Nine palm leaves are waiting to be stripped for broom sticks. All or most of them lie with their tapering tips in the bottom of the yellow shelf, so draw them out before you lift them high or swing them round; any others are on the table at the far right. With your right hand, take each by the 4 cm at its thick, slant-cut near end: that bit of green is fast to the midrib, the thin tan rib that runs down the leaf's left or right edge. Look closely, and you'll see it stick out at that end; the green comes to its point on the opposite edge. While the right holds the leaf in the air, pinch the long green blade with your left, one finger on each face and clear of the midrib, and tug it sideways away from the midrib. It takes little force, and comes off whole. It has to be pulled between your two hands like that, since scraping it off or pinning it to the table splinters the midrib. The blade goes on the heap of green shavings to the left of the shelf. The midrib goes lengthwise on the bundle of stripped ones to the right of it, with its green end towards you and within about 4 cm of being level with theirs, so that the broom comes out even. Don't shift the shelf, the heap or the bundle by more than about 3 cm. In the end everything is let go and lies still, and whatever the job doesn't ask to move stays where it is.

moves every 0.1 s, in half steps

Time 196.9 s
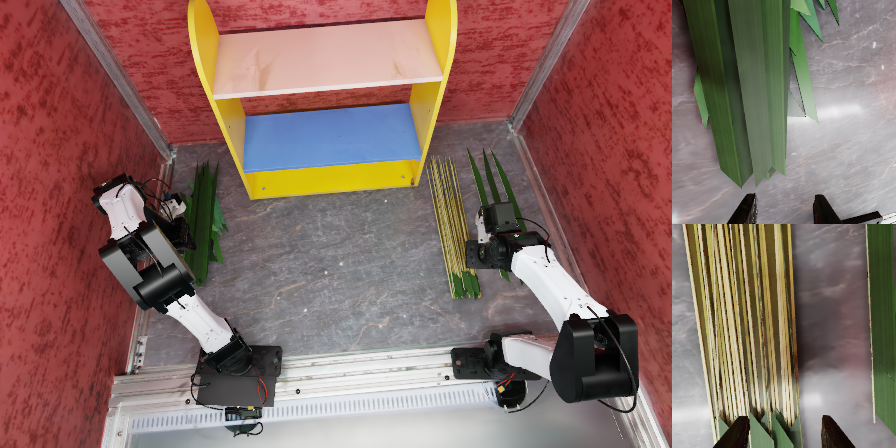C561 R588722351507595532600494496037 L397716355526596496596474508030

R572502499498484502500
R546502498500480502500
R532508501500480502500
R526514503500480504500
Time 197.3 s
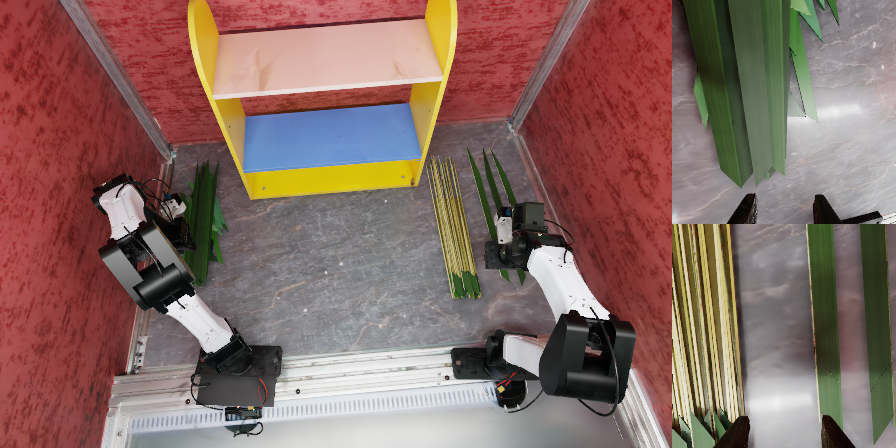C561 R598722350507595532600493498037 L397716355526596496596474508030

R526520505500484504500
R525522507500486504500
R517518508500486504500
R513514509502488504500
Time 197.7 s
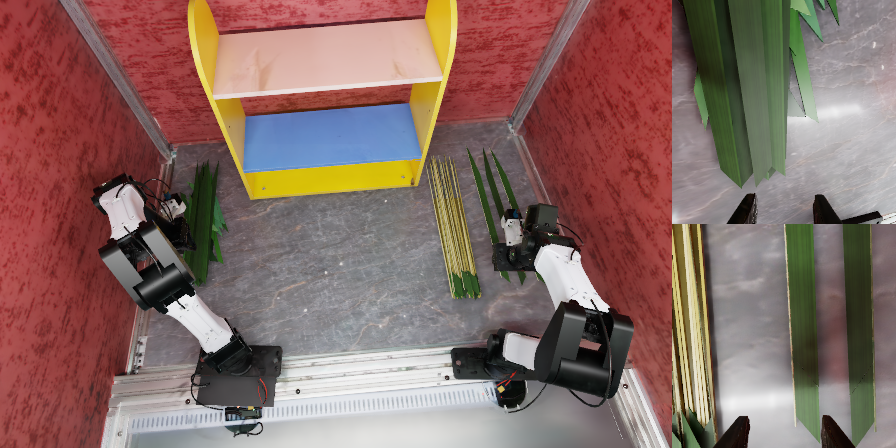C561 R603725350506595530600494501037 L397716355526596496596474508030

R511512509502488504500
R509512509504490504500
R511514509504490504500
R509514509502490504500
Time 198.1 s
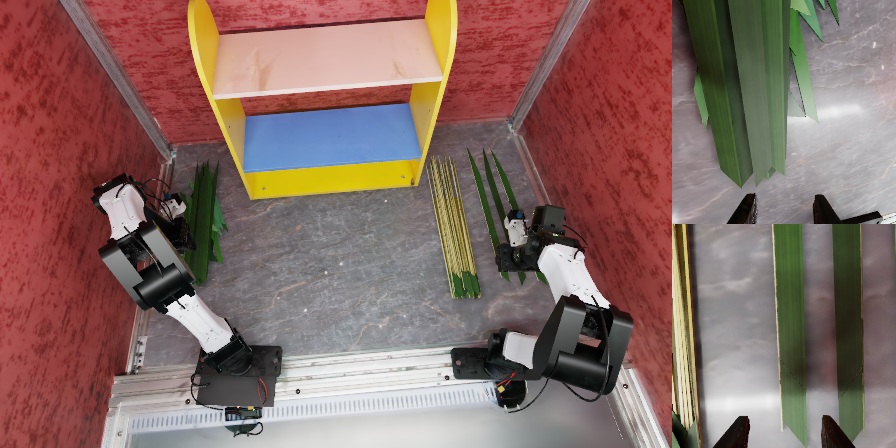C561 R606726350505595531600494502037 L397716355526596496596474508030

R505512509502492504500
R499508508502492504500
R497504508504492504500
R495504508502494504500
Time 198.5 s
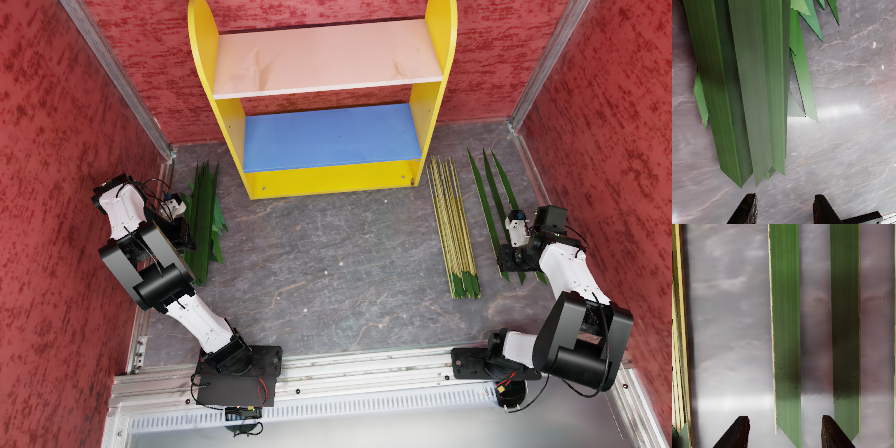C561 R607727350505595531600494504037 L397716355526596496596474508030

R495504506502494504500
R495504508502494504500
R497504506
R498504504
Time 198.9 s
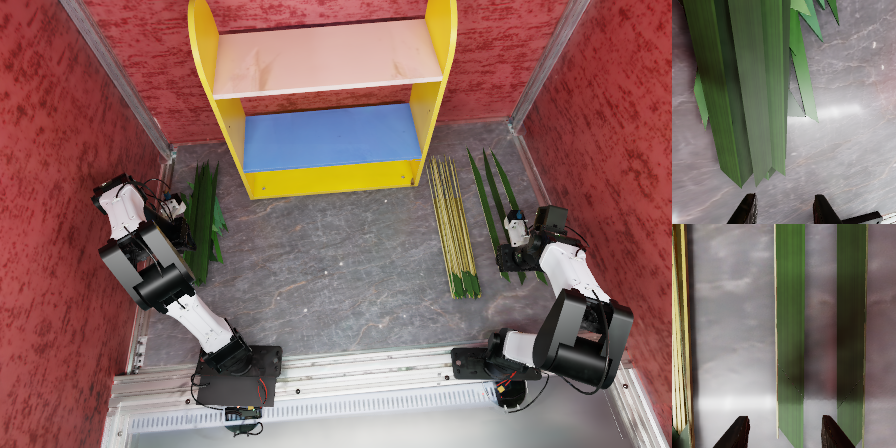C561 R606727351503595531600495506037 L397716355526596496596474508030

hold
hold
hold
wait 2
R506516484 L528498497498492504500
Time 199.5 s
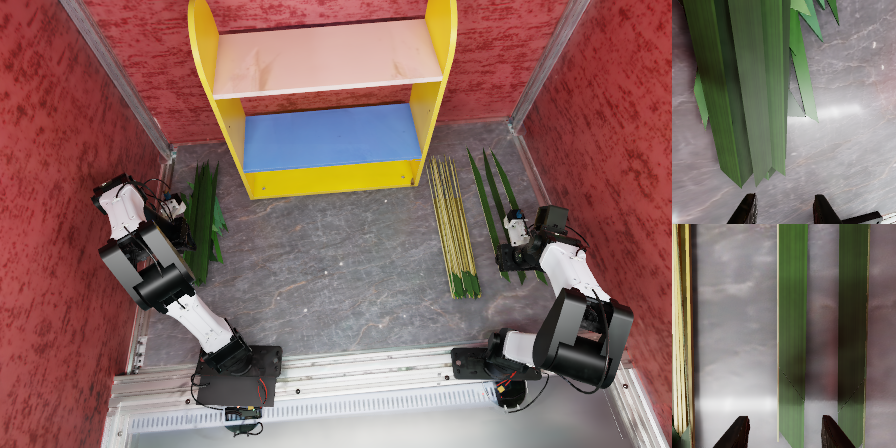C561 R606727351502595532600496507037 L397716355526596496596474508030

R511528471 L557496492497484508500
R509526471 L553494493499484508500
R503518486 L557482495503478512500
R501508506506498497500 L556480499502472516500
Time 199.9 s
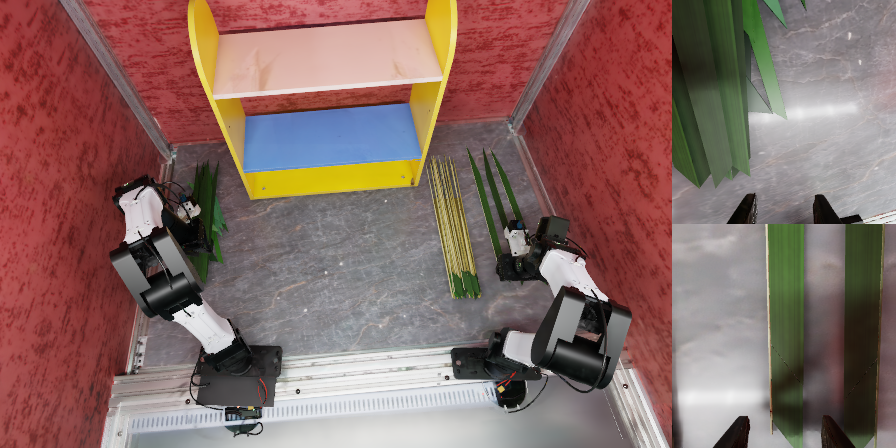C561 R607732346501596528600497505037 L406716354525597493596476512030

R501510510508500497500 L565486494500468516500
R501508508506500497500 L548486499501474512500
R502508504 L534488501503472512500
R502508502 L526492501501474510500
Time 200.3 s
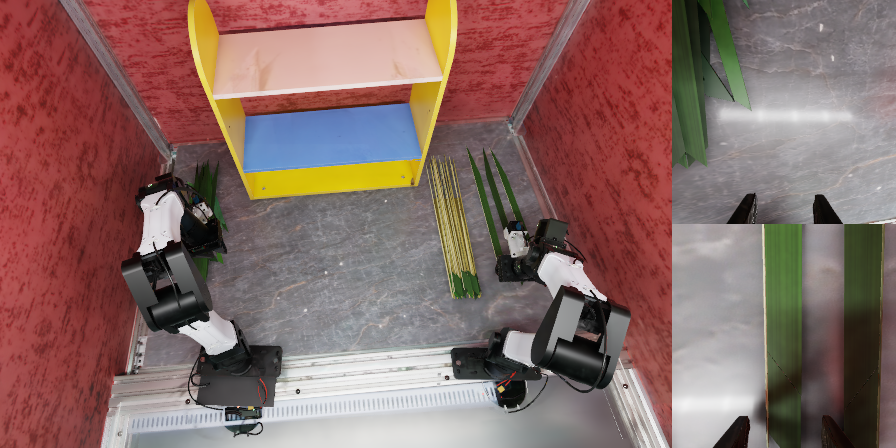C561 R607734347502595531600496505037 L417715352520598494596482523030

R500508500 L530492499501476510500
R500508500 L528490501503480510500
R500508500 L520490500503482508500
R500506500 L514490499503484508500
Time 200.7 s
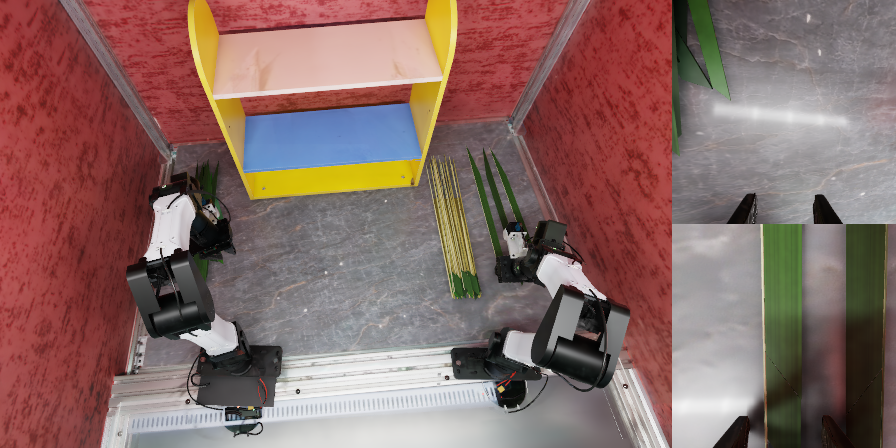C561 R607735347503595532600495505037 L422715351518598494594484530030

R498506498 L512492501503486508500
R498506498 L512492501503488508500
R498506498 L512492501503490506500
R498506498 L510492501503490506500
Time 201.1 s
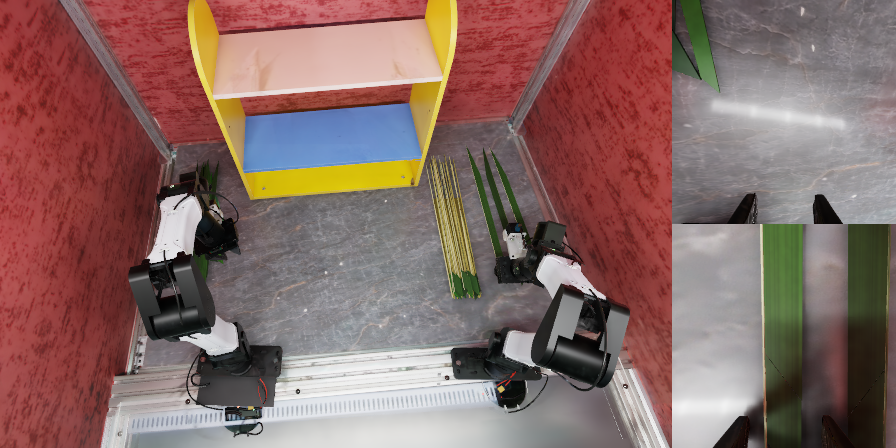C561 R607736347503595532600495505037 L425715350517598493593486534030

R498504498 L504492500505492507500
R498504496 L498492502506492505500
R498504496 L494492503506494505500
R498504496 L494492503506496505500
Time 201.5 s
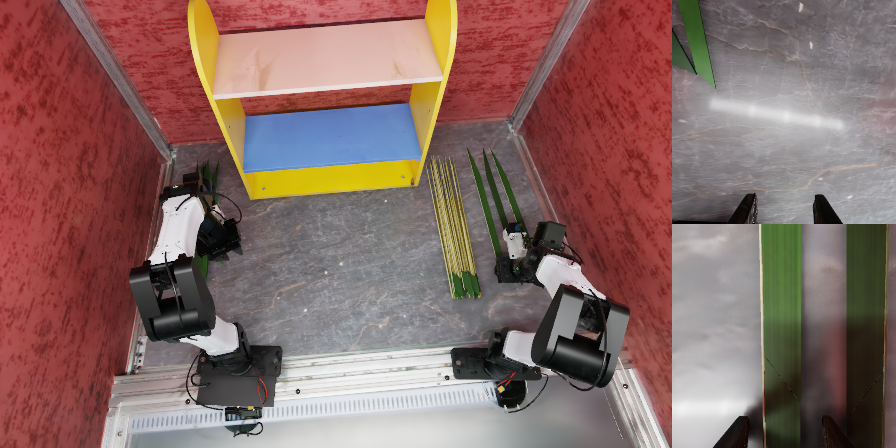C561 R608736347503594533600495505037 L426715350516598493593487536030

R498504496 L496492504506498505500
R498504496 L494492503506498505500
R498504496 L496492504506498505500
R498504496 L496496502
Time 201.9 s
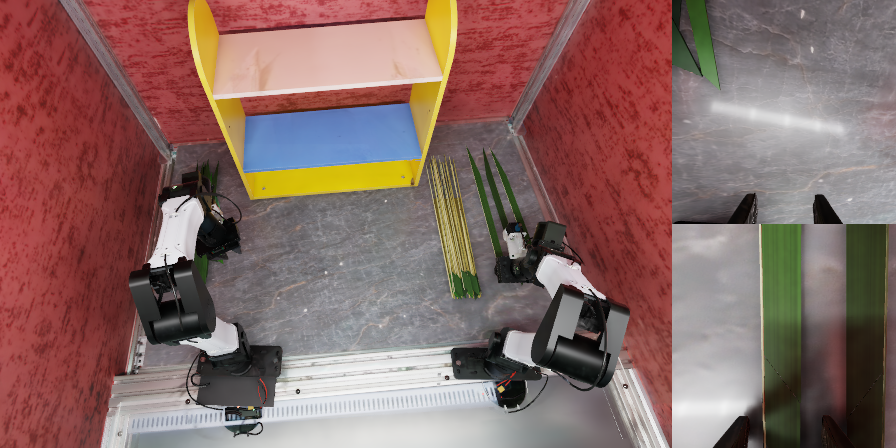C561 R608736347503594533600495505037 L426714350515599495592488536030

R498504496
R498504496
R498504496
R498504496
R498504496
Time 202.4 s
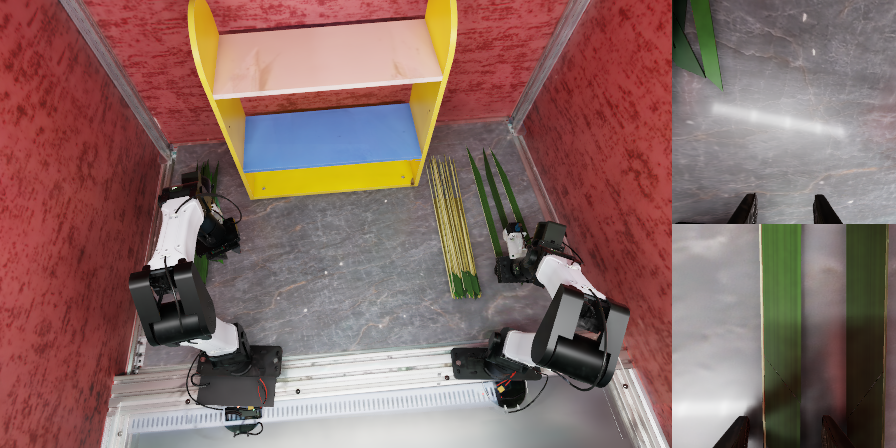C561 R608736347503594533600495505037 L425714351514599496592488537030

R498504496498500502481 L530498497498492502500
R498504496498500502481 L559496492495484506500
R499504494496500502490 L563496490495482506500
R499504494496500502479 L565494490493474507500
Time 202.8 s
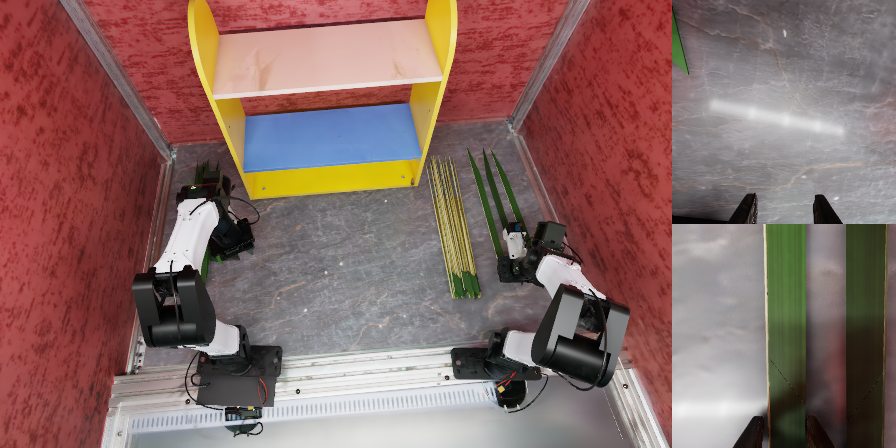C561 R608736347503594533600495506021 L433713350512599495592491537030

R499504494496500502479 L567494488493466509500
R499504494496500502480 L576496485491464511500
R499504494496500502480 L561494488491468509500
R497476490506500501480 L551494489491466509500
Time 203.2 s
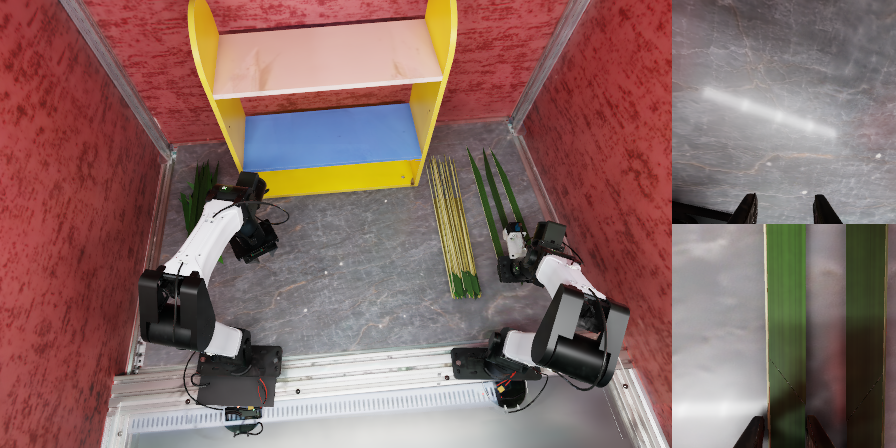C561 R608736347503594534600495506021 L447713347509599493588496548030

R498448484516500502490 L551492491491466509500
R485436488526508499490 L541490492493472507500
R476434504535512495490 L529490493493480505500
R459442510539518494490 L515490491493482505500
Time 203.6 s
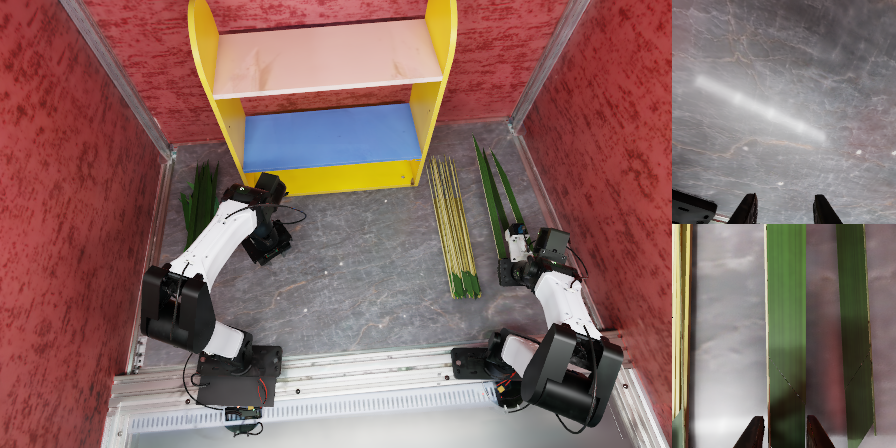C561 R604729345505590544600493503021 L453712346507599492582498557030

R457444512541526492490 L513488491493486505500
R462434518548532487490 L517488490493490505500
R472426523552538485490 L519486490494492503500
R480424524554540485490 L517486488494492503500
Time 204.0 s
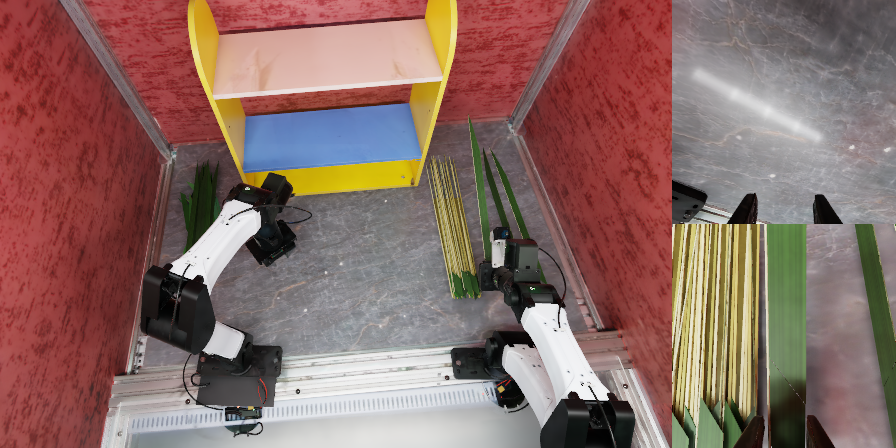C561 R592722344512579560599486498021 L456711344507599492579499561030

R488422521556544485490 L517486488494492503500
R494418518558544486490 L519488486494492503500
R496412518561542488490 L519486486494492503500
R499404514565540488490 L522484484494490503500
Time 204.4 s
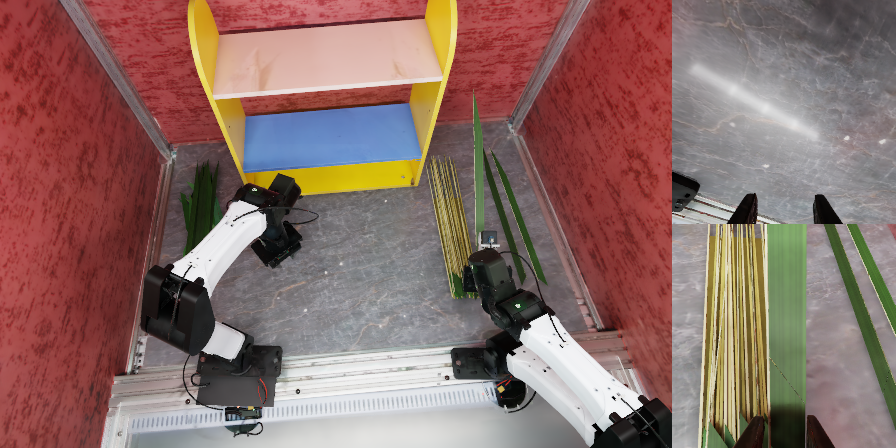C561 R585716344521566572597479490021 L459710343507599491578500563030

R497398512567536488490 L524480482494490503500
R491394505571528489490 L526478478492488503500
R490390501571520489490 L528476477492488503500
R485398492565508490490 L529472471492486503500
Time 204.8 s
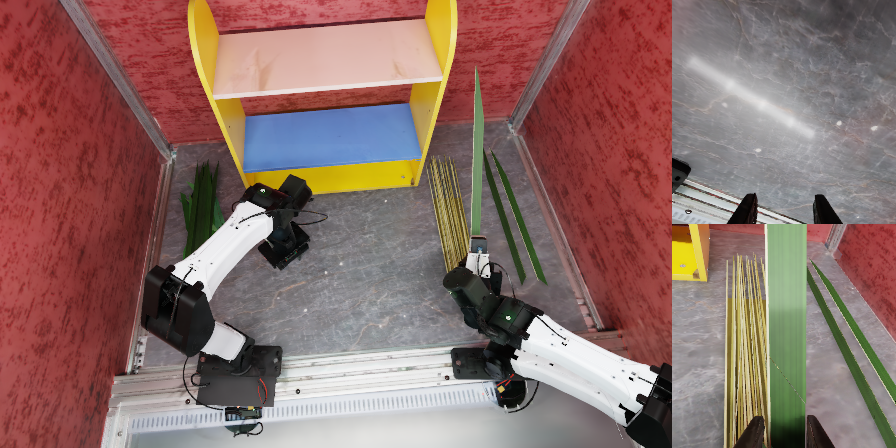C561 R579707343527543586595474482021 L464707341507599491576501565030

R479404486559498492490 L532470465492484503500
R472422479543486488490 L532468463492482503500
R464438476530480485490 L532466461490480503500
R458462478514480475490 L530468465490480503500
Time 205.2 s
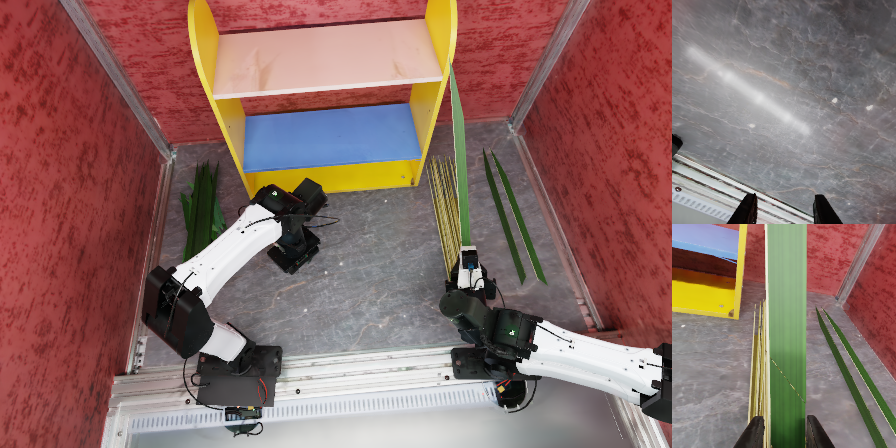C561 R571699339517523596595471490021 L470703336507599491572502569030

R454484477503480468490 L527472468490480503500
R452498479496484461490 L527480472489482505500
R449496483496488463490 L526486476487482505500
R447494485497492466490 L526492482487482507500
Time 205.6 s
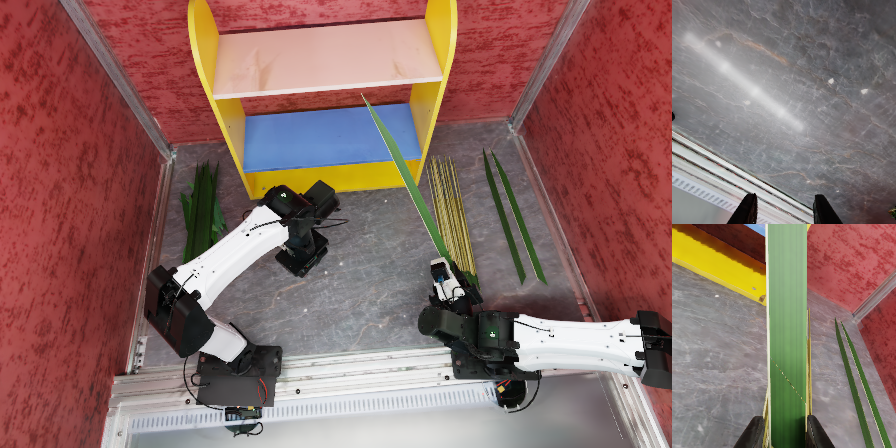C561 R560702335507526596583445508021 L475699333507599490566503575030

R445498487499494468490 L525496486487484507500
R443496488501496466490 L527500489487484507500
R441496488503498466490 L527502491487486507500
R437494490505498466490 L529506495485486507500
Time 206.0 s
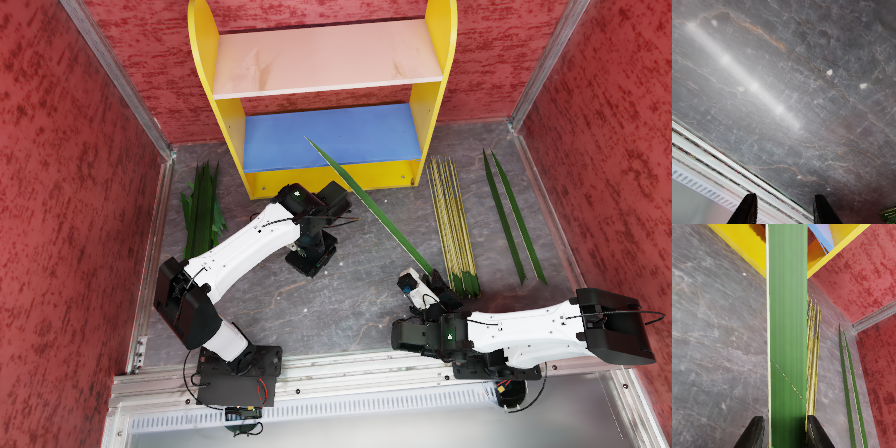C561 R549707333509528595565426516021 L480700332506599488561506579030

R435494490505498464490 L530508499485486507500
R436494492508498463490 L532512501485486507500
R435492492508496461490 L532514501485488507500
R433492491508496457490 L534518503485488507500
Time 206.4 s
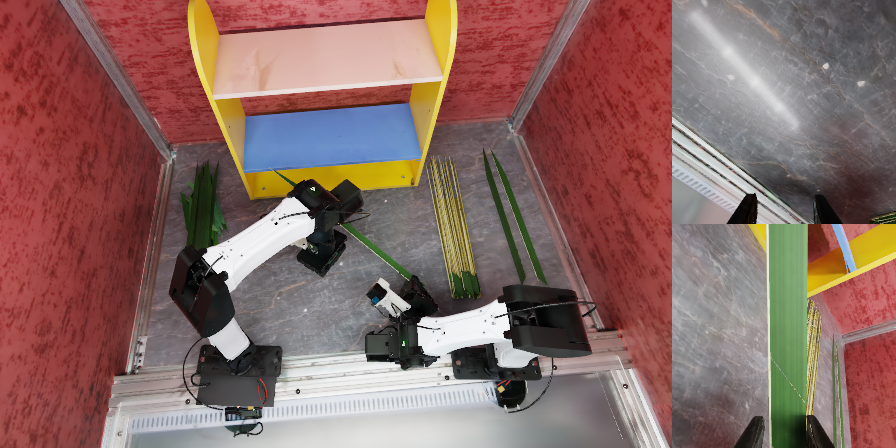C561 R537711331513527595546413518021 L485702334505599484556511582030

R431490491508496455490 L535520507485488507500
R435488492510496455490 L537522510485488507500
R444484493510496459490 L535522511487490507500
R456478496510496463490 L531518509487490505500
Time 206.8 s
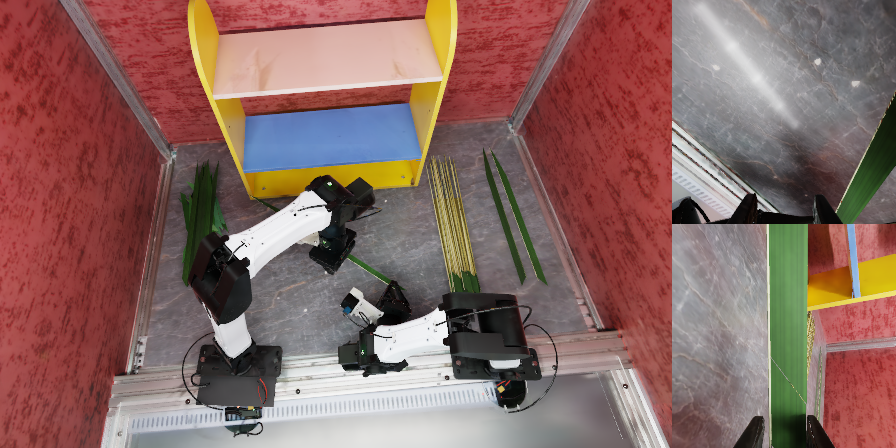C561 R525715329517523596525405518021 L490705336502598480552516584030

R474474499508496475490 L520512502490494503500
R476472500508496477490 L516510502492494503500
R476472500508496479490 L516510502492496503500
R470476499508496479490 L518512504492496503500
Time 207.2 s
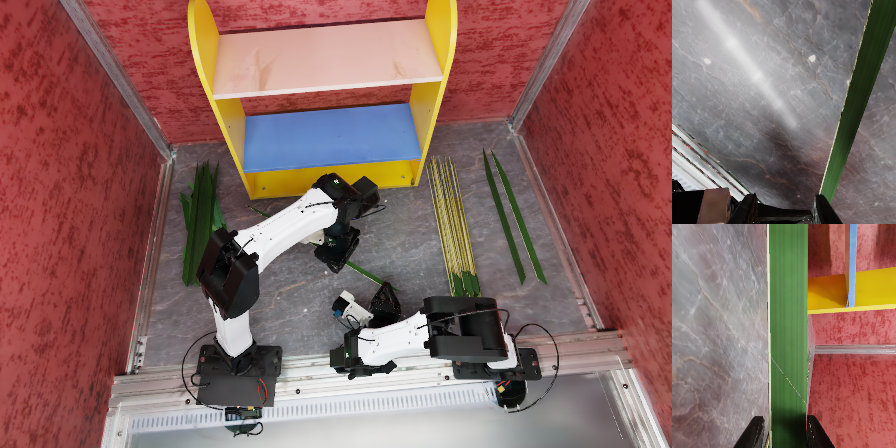C561 R521715328520521596515403518021 L492707338502598479549517585030

R474476499508496481490 L518512502490496503500
R478476500508496483490 L516512502490496503500
R478476500508494485490 L516510502492496501500
R476478500508494485490 L514510501492498503500
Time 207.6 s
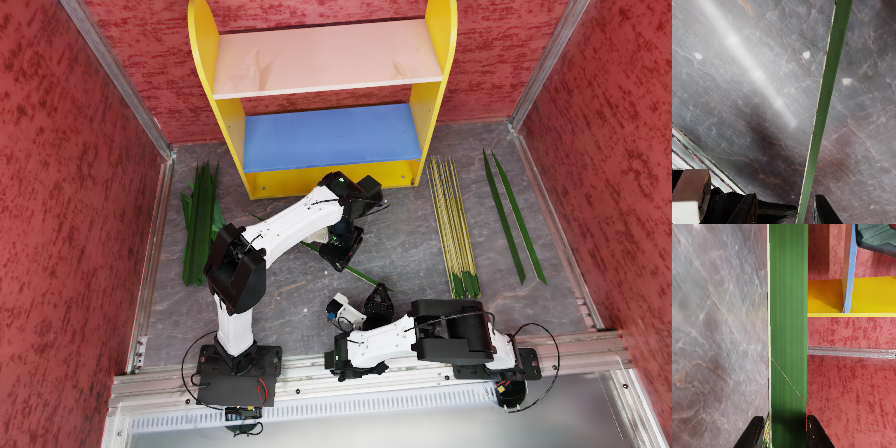C561 R518715327521519596508402518021 L494708339502597478548519586030

R478478500506494484490 L512510499492498503500
R482476502507496489490 L510508499492498503500
R488476503507496491490 L507506495492498503500
R490476503507496493490 L505504494494498501500
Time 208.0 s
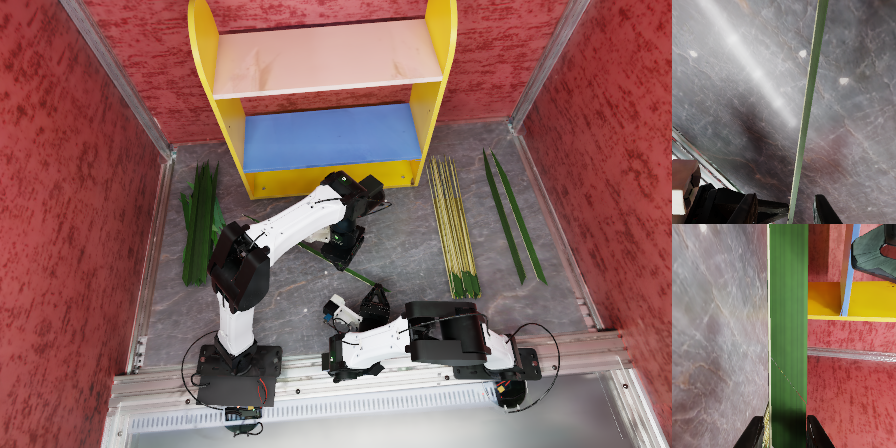C561 R517715327521518596505402518021 L495709339502597477547519586030

R490476503507496495490 L505504494494500501500
R490476503506496497490 L505504494494500501500
R490480503506496497490 L505504494494500501500
R496488502504496496490 L501502494494500503500
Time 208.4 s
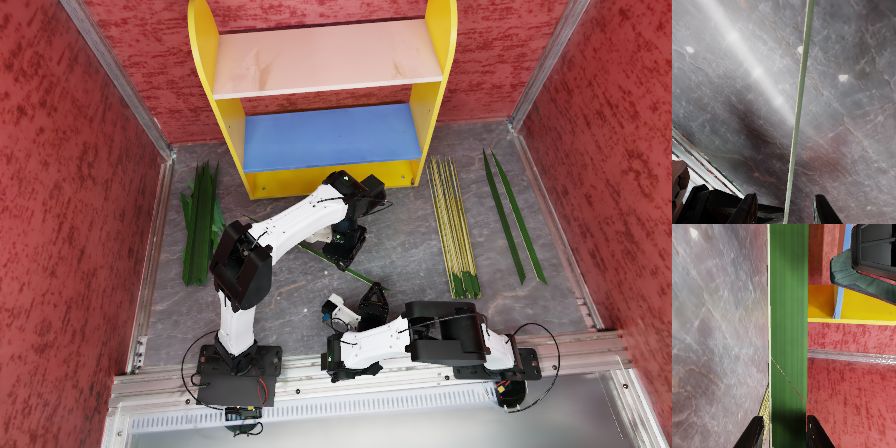C561 R516713327520516597503401516021 L496710339502597476547520586030

R498494502 L497500494
L495498493
L495498493
L496500496
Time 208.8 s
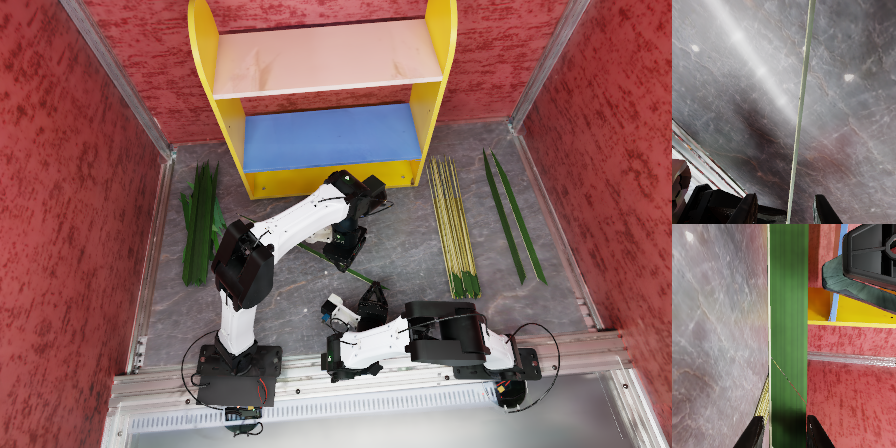C561 R515712327519515597502401514021 L496709339501597474547522585030

hold
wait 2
L500524502500508498500
L502544502500514496500
L502544502500514496500
